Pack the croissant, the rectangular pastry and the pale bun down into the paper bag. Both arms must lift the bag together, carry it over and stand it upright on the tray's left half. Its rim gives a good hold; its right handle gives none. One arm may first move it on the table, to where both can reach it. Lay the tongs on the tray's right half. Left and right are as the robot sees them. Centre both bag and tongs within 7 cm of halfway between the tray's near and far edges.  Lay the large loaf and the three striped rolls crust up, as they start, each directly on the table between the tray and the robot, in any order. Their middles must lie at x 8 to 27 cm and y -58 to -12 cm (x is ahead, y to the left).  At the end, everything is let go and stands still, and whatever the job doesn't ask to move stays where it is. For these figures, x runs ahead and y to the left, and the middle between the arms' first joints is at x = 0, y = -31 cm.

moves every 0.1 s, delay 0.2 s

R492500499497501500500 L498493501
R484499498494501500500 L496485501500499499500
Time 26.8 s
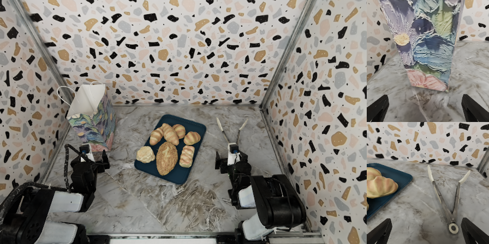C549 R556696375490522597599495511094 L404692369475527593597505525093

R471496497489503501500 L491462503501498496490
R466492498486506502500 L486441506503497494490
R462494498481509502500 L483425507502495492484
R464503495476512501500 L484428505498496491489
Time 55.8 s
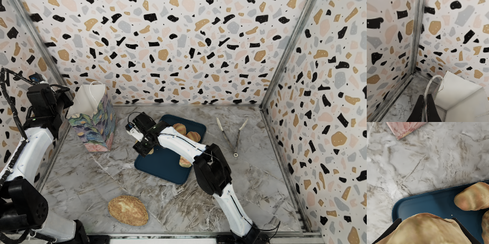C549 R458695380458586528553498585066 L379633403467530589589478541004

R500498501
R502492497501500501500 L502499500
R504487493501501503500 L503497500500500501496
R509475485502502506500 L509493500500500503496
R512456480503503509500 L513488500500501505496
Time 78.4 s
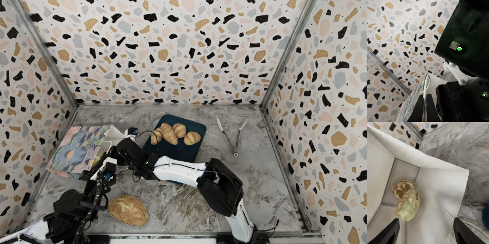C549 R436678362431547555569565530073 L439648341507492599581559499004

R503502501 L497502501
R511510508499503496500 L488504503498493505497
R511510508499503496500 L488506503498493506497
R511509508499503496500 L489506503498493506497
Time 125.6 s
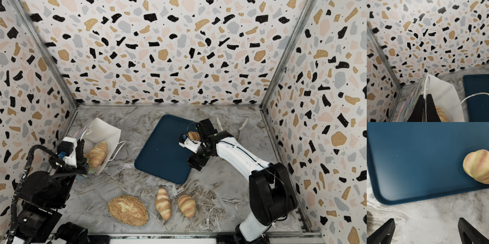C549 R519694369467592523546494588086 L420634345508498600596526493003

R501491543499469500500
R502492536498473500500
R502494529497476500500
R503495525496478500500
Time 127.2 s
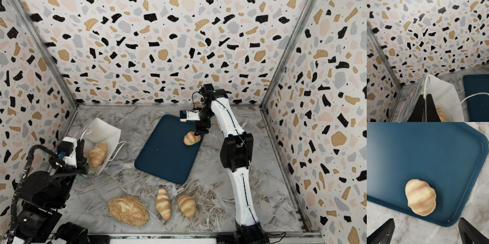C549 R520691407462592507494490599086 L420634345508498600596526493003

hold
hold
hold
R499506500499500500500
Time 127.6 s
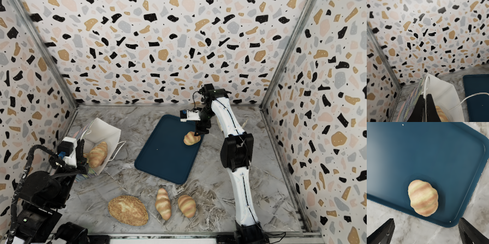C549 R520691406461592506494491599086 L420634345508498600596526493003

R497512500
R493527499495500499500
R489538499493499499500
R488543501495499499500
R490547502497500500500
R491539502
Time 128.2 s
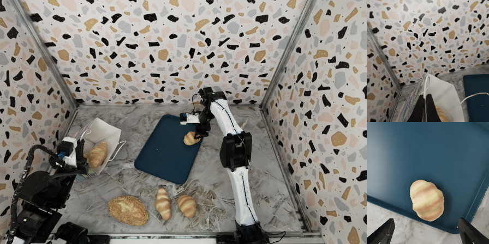C549 R520698406462592500494497600086 L420634345508498600596526493003

R492529504
R492517509504500501495
R493514507503500501495
R493511505503500501495
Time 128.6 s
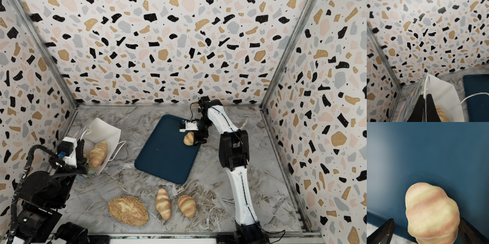C549 R520711405463593496494501600086 L420634345508498600596526493003

R494513502501500500495
R495510500500500500495
R494505501501500500495
R495505500500500500495
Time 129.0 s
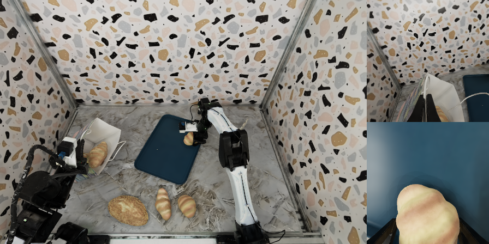C549 R519714406462592498494499600079 L420634345508498600596526493003

R495505499499500500495
R495504498499500500495
R495504498499500500495
R495504498499500500495
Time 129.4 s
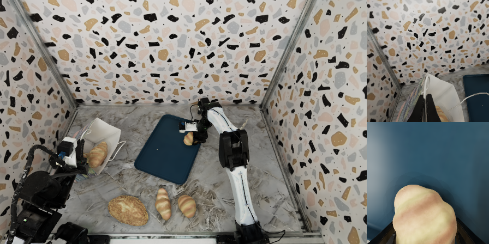C549 R519714407462592499494498600072 L420634345508498600596526493003

R496504498499500500495
R498503499499500500495
R499503499499501500495
R500497499499501500495
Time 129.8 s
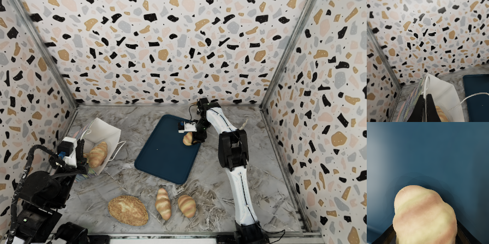C549 R518714407462592499493498600066 L420634345508498600596526493003

R500491499500500500495
R500477499500500500495
R500464500501500500495
R500451500503500500495
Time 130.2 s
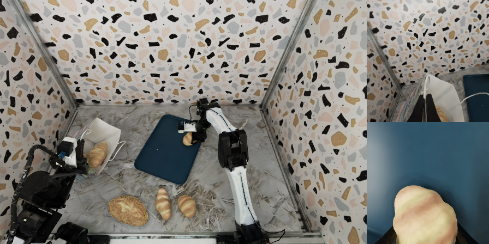C549 R518714406462592499494499600062 L420634345508498600596526493003

R501445499503500501508
R502454496
R503462495
R504481492
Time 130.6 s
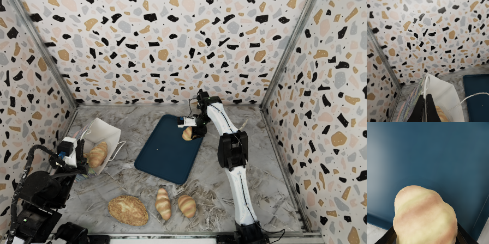C549 R517702408461592502494495600061 L420634345508498600596526493003

R504494491497500499500
R504498492
R503496496
R502489500
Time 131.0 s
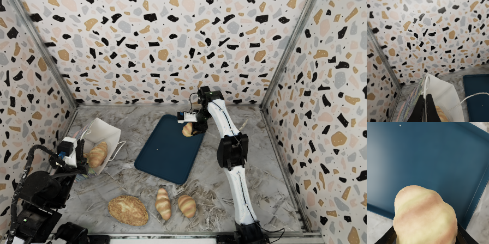C549 R517697407461592501494496600062 L420634345508498600596526493003

R501485503504500500500
R501485503504500500500
R501486502504500500500
R502489501
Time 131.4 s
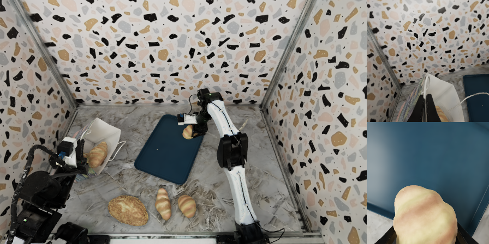C549 R517698406461592499494498600062 L420634345508498600596526493003

R502491500
R502492500
R502492500
R502494500
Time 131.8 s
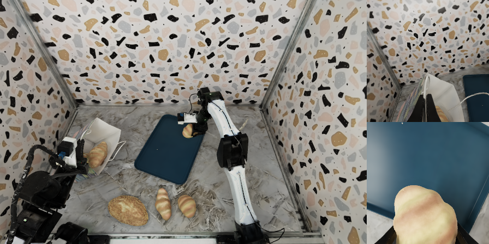C549 R517697407461592501494497600062 L420634345508498600596526493003

R501498499
R501502500
R501504500
R501504500
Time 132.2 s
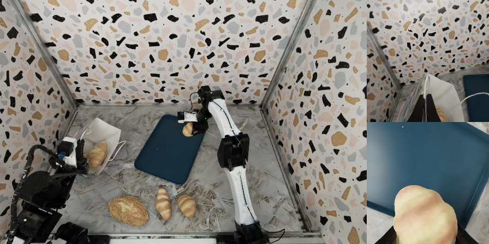C549 R517694407461592503494495600062 L420634345508498600596526493003

R501504500
R500504499
R500504500
R500504500
R500503500
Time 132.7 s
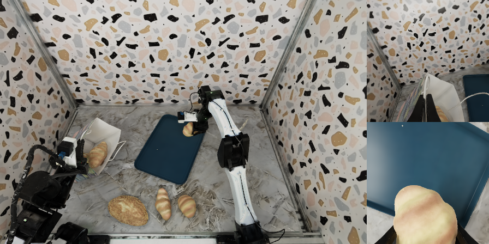C549 R517694407461592502494495600062 L420634345508498600596526493003

R500502500
R499502500
hold
hold
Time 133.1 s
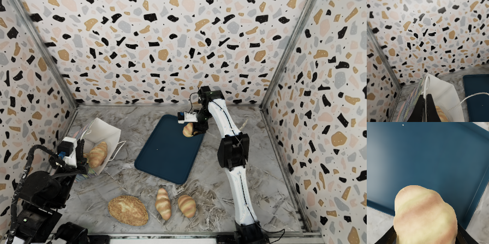C549 R518695406461592502494495600062 L420634345508498600596526493003

R502502494500501500500
R504503487499502501500
R507501476500503501500
R507491475505505502500
R508487472507506502500
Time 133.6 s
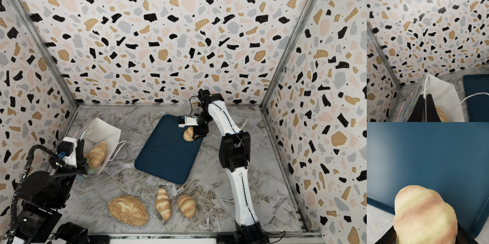C549 R519699401463593496494502600062 L420634345508498600596526493003

R508487472508507502500
R511493467507509502500
R513500460505510501500
R516503451504511501500
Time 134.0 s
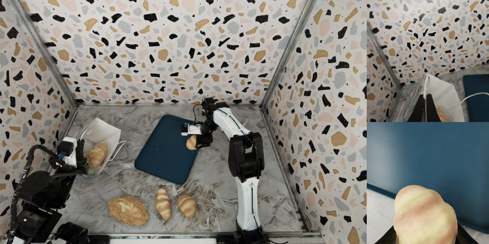C549 R522698387462593498499501600062 L420634345508498600596526493003

R518502446505512501500
R520502441505513501500
R521502439504514501500
R522503440503514501500
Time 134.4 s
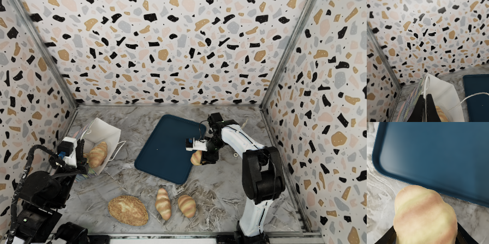C549 R528700366463593501508502600062 L420634345508498600596526493003

R522506440502514501500
R518516454501512500500
R513526467500510500500
R507532487499507500500
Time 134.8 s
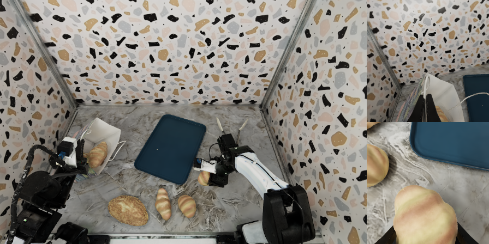C549 R535701342463592508519499598062 L420634345508498600596526493003

R503533499500505500500
R501526508502504500500
R500524510502503500500
R500519509
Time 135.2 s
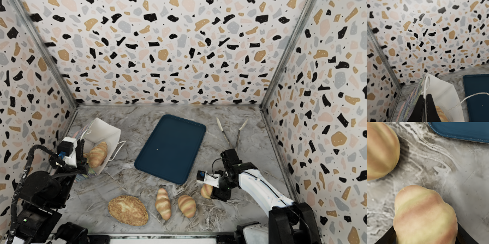C549 R538710334464593509524500597061 L420634345508498600596526493003

R500515507
R500509506
R500507505
R501506503499501500524
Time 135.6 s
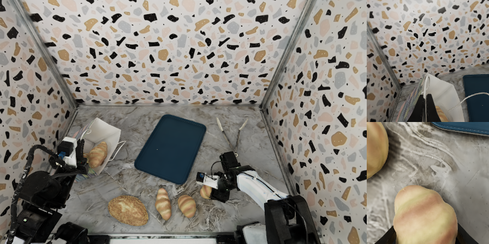C549 R538714336464593511525499597061 L420634345508498600596526493003

R501506501499501500524
R501506500498501500515
R501506500
R501505500
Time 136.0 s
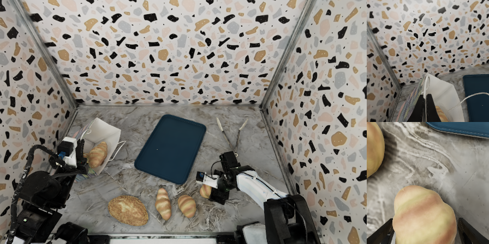C549 R538714337463592512525497597084 L420634345508498600596526493003

R501503500
hold
hold
hold
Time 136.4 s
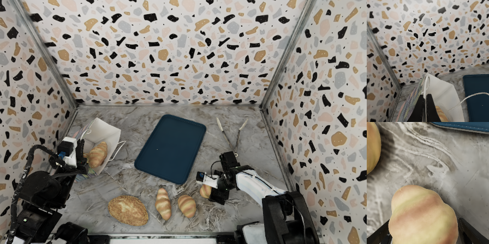C549 R538716337464593511526499597085 L420634345508498600596526493003

hold
R501493498 L499500500498500499497
R502486497 L497499501497500498497
R504467496 L498497502494500497497
R505449497 L499495504491499495497
R506437507503502501500 L512493509490497493497
R507436511501504500500 L523491512492495491497
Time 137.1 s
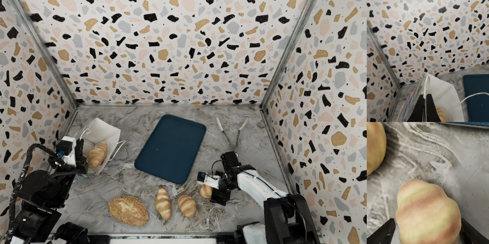C549 R539712336464593510527500596085 L420634346508500600597525493003

R513456530498512499495 L542488514495490489497
R519474549497520498495 L548483516498484486497
R524489565497527497495 L551479516502478482497
R526491573499530496495 L549475517504475479497
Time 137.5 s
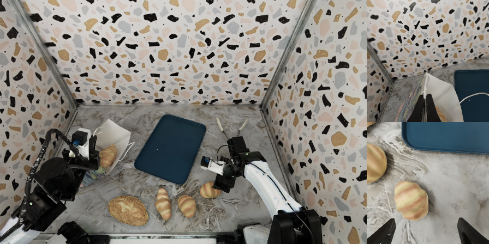C549 R542695344465592517535496594082 L433634350509511599597522489004

R526485582503532495495 L534472511507476476497
R527482586506533495495 L521469506508480473497
R528483587506534495495 L489472498509485470497
R528485585505534495495 L466473495509490467497
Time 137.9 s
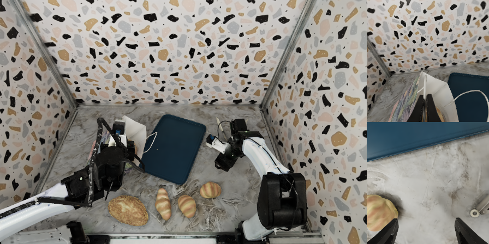C549 R549694366473594521560499580075 L454635356493515599598518505004

R527485580504533495495 L449482493507494468497
R526485573504531496495 L442490492506497469497
R522487551502525497495 L443502492504500475497
R518489534501519497495 L448510493502502480497
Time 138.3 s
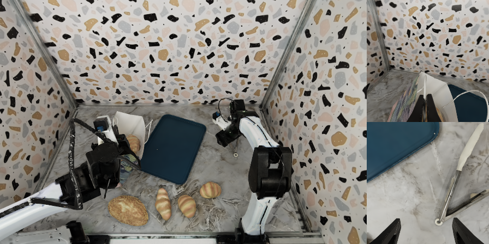C549 R555692393486594531582494557069 L444628355485510598598488516004

R511491515500512497495 L455515494501504483497
R507492507501507498495 L461516495500505485497
R504493503501504498495 L472516497500507487497
R503492504502502498495 L481513499499508489497
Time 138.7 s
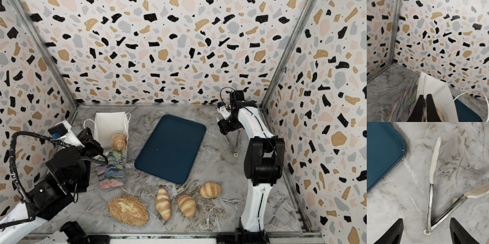C549 R559691404493594533590492542062 L422629352482508598591463520004

R502492504502502498495 L493511500499509493497
R502492505502501498495 L500509500499509495497
R501492505502501499495 L506507501499508498497
R500494504502500499495 L508505501499507499497
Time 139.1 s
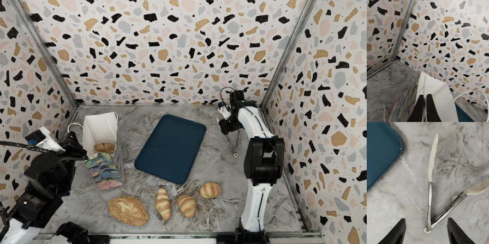C549 R560690404494594533591492540055 L411631350482509598585452520004

R500499502501500500495 L508504501499505500497
R499501500500500500495 L505503501499504501497
R499501500500499500495 L504503500499503501497
R499501500500499500495 L504503500499503501497
